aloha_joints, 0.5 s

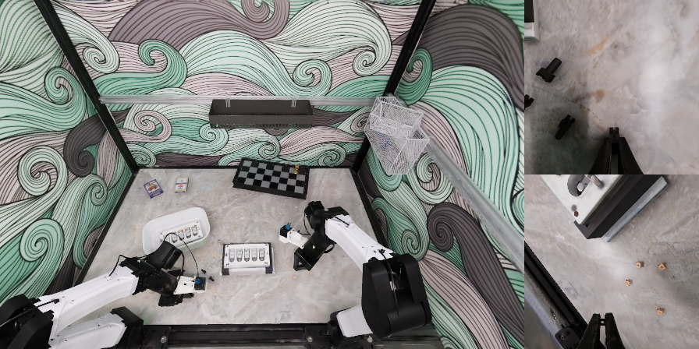R joints 12 83 54 -66 -25 -36, 188 -188 98, -18 39 -90, 70 -60 -40, 6. L joints -27 64 21 -36 19 60, 125 174 16, 1 -38 -92, -100 0 -2, 7. Camera -123 -65 854, 69 -1 -72, 0 -100 1
[-0.479, 1.114, 0.371, -0.627, 0.338, 1.048, 0.08, 0.218, 1.455, 0.937, -1.160, -0.439, -0.626, 0.06]

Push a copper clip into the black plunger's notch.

[-0.647, 0.974, 0.493, -0.726, 0.125, 0.809, 0.00, 0.138, 1.665, 1.211, -1.393, -0.634, -0.482, 0.00]
